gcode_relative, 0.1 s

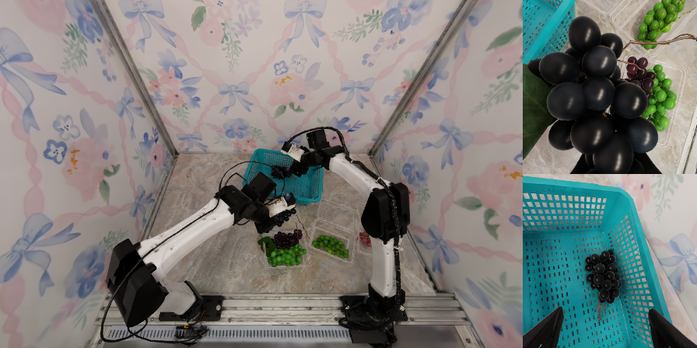R 534 -70 157, 50 46 -73, 84 -46 28, 79. L 241 32 180, 17 -47 -87, -94 -33 -1, 26. Camera -49 74 797, 63 0 -78, 0 -100 0

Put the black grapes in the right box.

T1 G91 G1 X3.4 Y6.6 Z-7.8 A0.0 B0.0 C0.0 S79.1
T2 G91 G1 X0.1 Y0.0 Z-0.5 A0.0 B0.0 C0.0 S15.3
